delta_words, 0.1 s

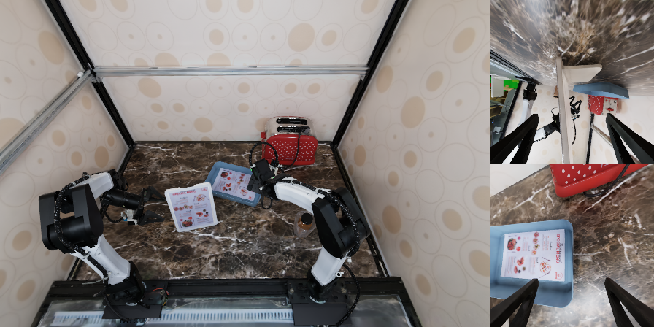R 87 765 523, 1 82 57, 94 19 -29, 93. L -316 745 409, 79 61 6, -21 18 96, 93. Camera 861, 1 76 65, 100 -1 0

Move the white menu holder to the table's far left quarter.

R right 1 up 3 away 1 tipaway 0 L right 6 up 6 near 15 tipnear 5 ccw 1 tipright 3 open 1
